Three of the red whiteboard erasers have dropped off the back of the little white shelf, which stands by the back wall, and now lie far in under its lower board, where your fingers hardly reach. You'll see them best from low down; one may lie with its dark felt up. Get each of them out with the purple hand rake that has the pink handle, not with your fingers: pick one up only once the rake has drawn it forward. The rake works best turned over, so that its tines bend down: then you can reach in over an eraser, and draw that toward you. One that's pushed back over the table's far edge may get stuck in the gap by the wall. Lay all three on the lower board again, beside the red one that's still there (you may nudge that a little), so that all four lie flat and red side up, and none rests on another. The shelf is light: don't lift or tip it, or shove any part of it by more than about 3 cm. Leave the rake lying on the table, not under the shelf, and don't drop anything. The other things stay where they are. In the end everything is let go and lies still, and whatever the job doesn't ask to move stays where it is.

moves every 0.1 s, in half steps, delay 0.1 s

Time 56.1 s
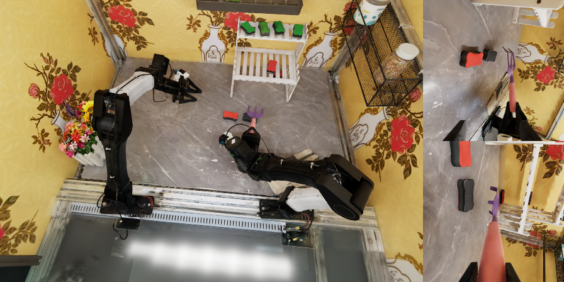C562 R540693365519536591503407536023 L483685408589545497545412512050

hold
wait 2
R498494520502486502490
R497484539506472503490
R522484552511470505490
R537482558513470504490
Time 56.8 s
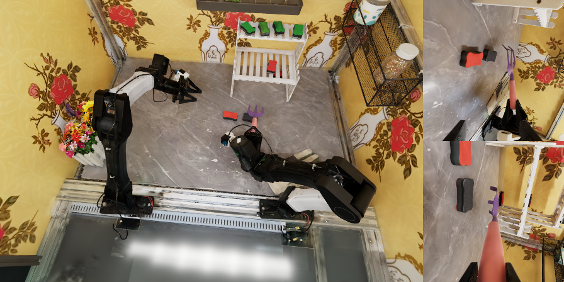C562 R545694369515535592501406535023 L483685408589545497545412512050

R543482557514472502490
R539480558514470500490
R535470558518470502490
R536464560522470501490
R546470567524476499490
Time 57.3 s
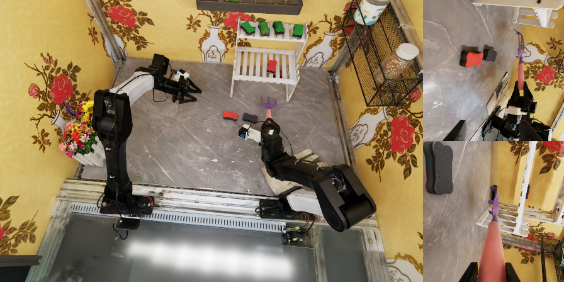C562 R562693379511530595499405530023 L483685408589545497545412512050

R557474574524480497490
R549486587524484497490
R534484601526486497490
R509482624530484498490
R496480633532484498490
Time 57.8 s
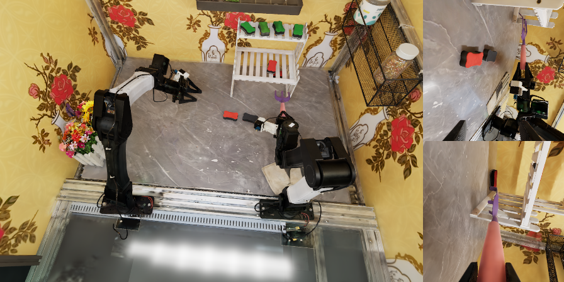C562 R576699393513527595497404528023 L483685408589545497545412512050

R498488645532486498490
R504500649532490498490
R510536650518492502490
R512570644502494504490
R509570610487494506490
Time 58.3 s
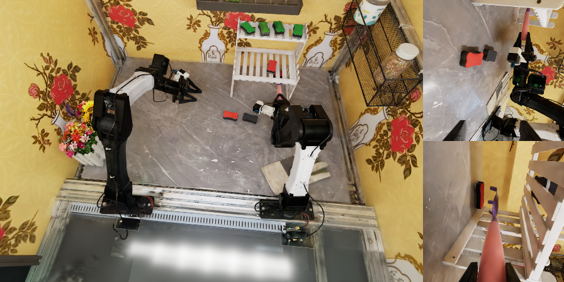C562 R578707423511516598495402517023 L483685408589545497545412512050

R506564578473494507490
R502528548475494507490
R501504538479494507490
R500504520485496506490
R501496512491496507490
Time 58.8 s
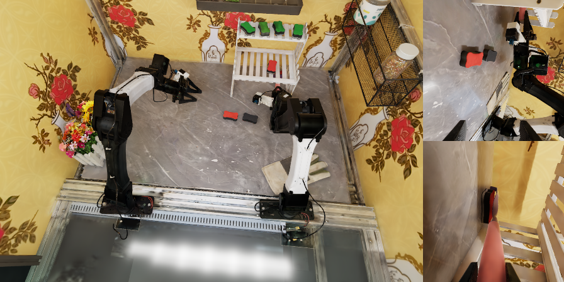C562 R579710434511525596496403526023 L483685408589545497545412512050

R500504486489496507490
R498508464487498508490
R493508430481498508490
R487508407479498509490
R482510387475498509490
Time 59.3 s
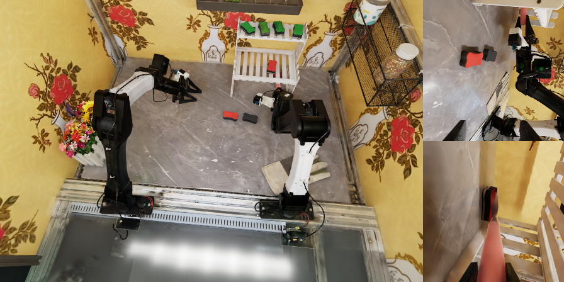C562 R579708426511530595497405531023 L483685408589545497545412512050

R481512379473500509490
R479516376471502510490
R480518373469504510490
R482518373471508510490
R482520373471512508490
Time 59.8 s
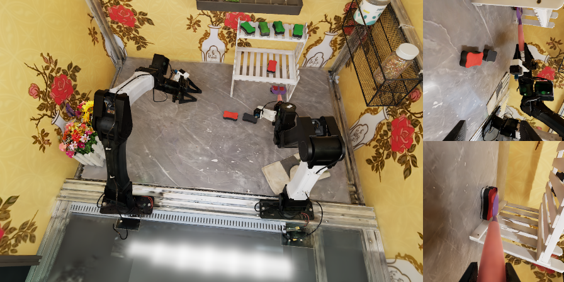C562 R576704401513540591500409540023 L483685408589545497545412512050

R481524381473518507490
R482526389473522507490
R483528395474526505490
R483530395474528505490
R483530395476528503490
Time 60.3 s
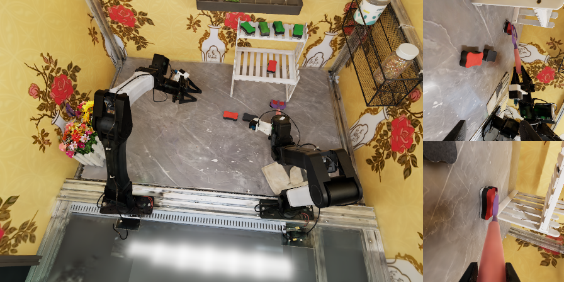C562 R569701381520547586505412546023 L483685408589545497545412512050

R485526395478528503490
R484522401480526502490
R483516407482522502490
R478494436494516501490
R471472463504510500490
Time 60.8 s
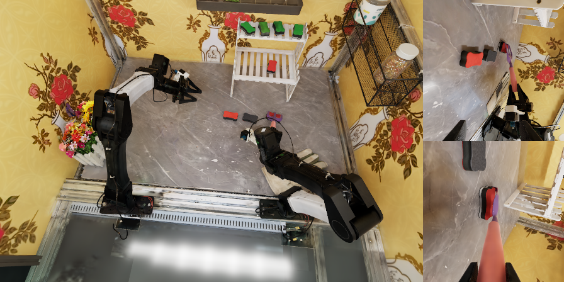C562 R561699365525550583511413549023 L483685408589545497545412512050

R480462486516508496490
R490452501526508497490
R498462502524506497490
R498476500520504498490
R500490498512502497490
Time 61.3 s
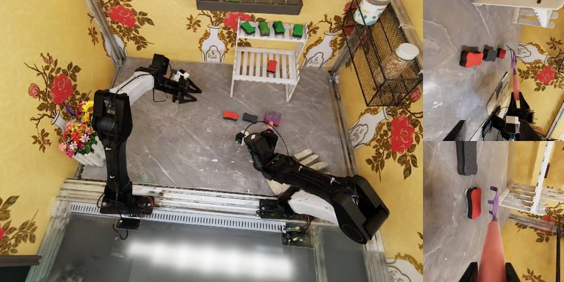C562 R557694363528541587508409540023 L483685408589545497545412512050

R500496500506502497490
R500494504
R500496504
hold
hold
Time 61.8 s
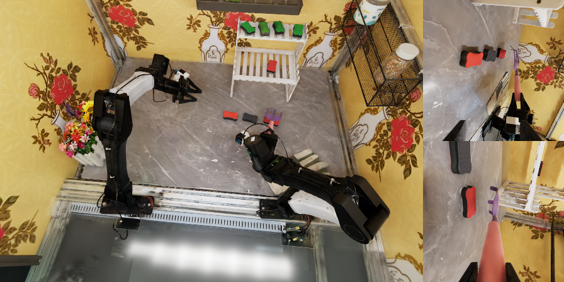C562 R557693363528538588508408537023 L483685408589545497545412512050

hold
hold
hold
hold
hold
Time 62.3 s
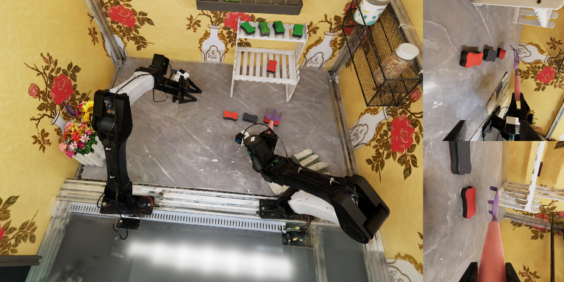C562 R557694363529538588507408538023 L483685408589545497545412512050

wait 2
R475494511507496521490
R452488520511490543490
R420478534514486567490
R395468547516480583490
R374458554516476595490
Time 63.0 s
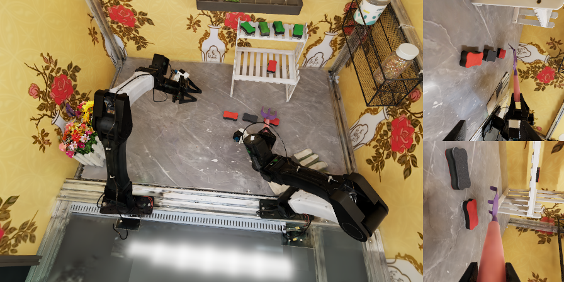C562 R550693367518539590524409534023 L483685408589545497545412512050

R359454553512472601490
R353456548507466604490
R350456543503462604490
R351464530495456603490
R349466520488452602490
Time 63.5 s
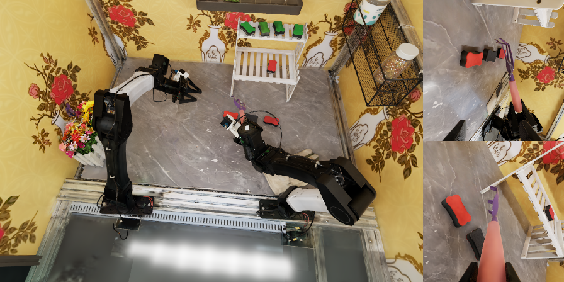C562 R525691376482537591562432540023 L483685408589545497545412512050

R365476513483452595490
R380484507480452585490
R414506503482460567490
R440520501484470548490
R459536497488478532507
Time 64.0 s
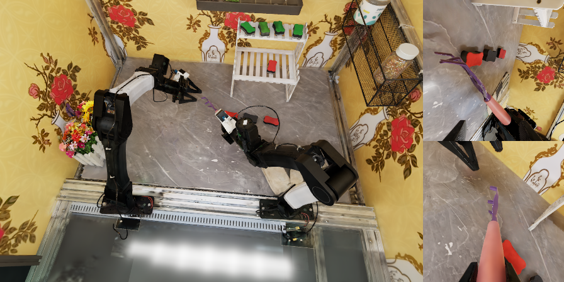C562 R509696378450535579573468560023 L483685408589545497545412512050

R472550489490484519500
R484562484491488511500
R492572483491492507500
R497592476484492500500
R503608471479492494500
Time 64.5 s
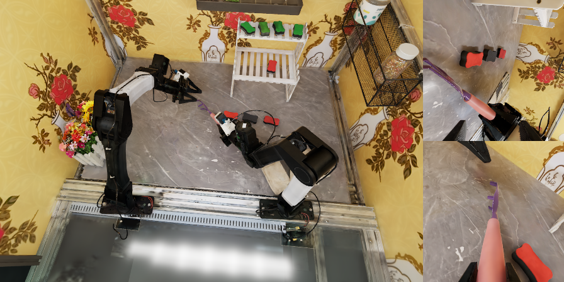C562 R506705379446533577573473563024 L483685408589545497545412512050

R504602467477492493500
R506590467477492493500
R504568467477492495500
R504556467479494494500
R501532472484492498521
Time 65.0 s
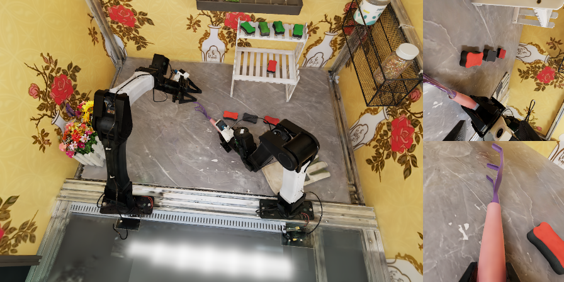C562 R507716378447540575572474564023 L483685408589545497545412512050

R499516476486492500521
R500512480488494501513
R496506482490494501500
R496502484492494503500
R496502484494494503500
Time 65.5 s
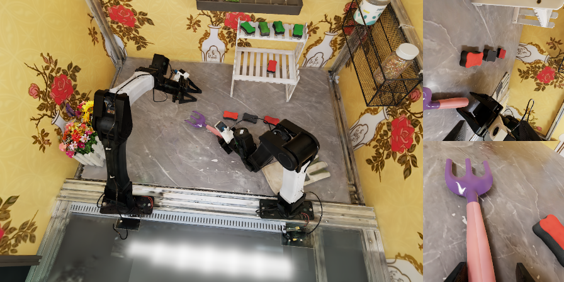C562 R508719376448544573571475566043 L483685408589545497545412512050

R494500487495494505500
R494500487495494505500
R497500488495496505500
R499500490
R499502494
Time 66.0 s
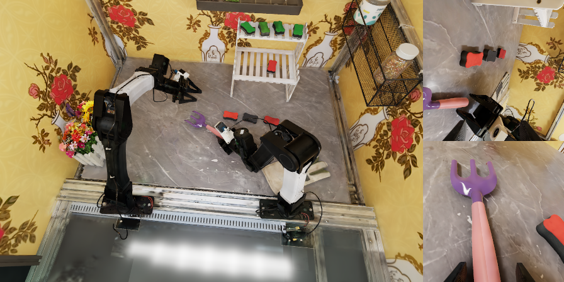C562 R507718375445544571570477568043 L483685408589545497545412512050

R500504498
hold
hold
hold
R511504474488494487500
R522508449477488477500
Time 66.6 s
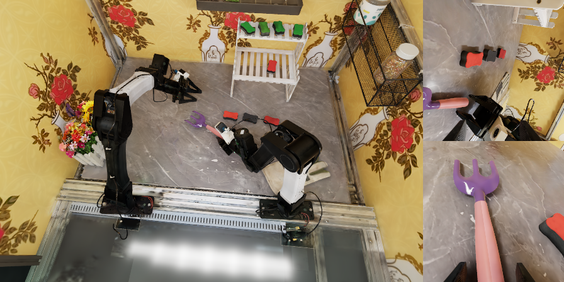C562 R507719374445546570570479569043 L483685408589545497545412512050

R526478448480476472500
R523458459486466469500
R549474502483462464506
R565490540481460458506
R589508554475460459507
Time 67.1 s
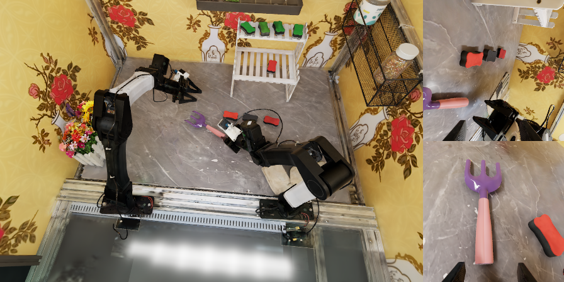C562 R516707375444557561558474577049 L483685408589545497545412512050

R600518540467454464500
R606530513460450473506
R613530498457448481500
R614524480459450495506
R615518468461450507500
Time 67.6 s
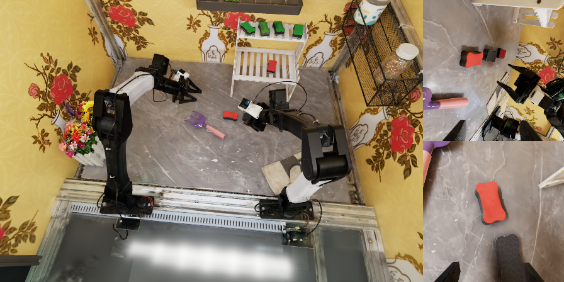C562 R544706389447574542542479588057 L483685408589545497545412512050

R621516467466460518506
R623514471471468526500
R603514471477476529500
R581512472484482530500
R545510470487486526500
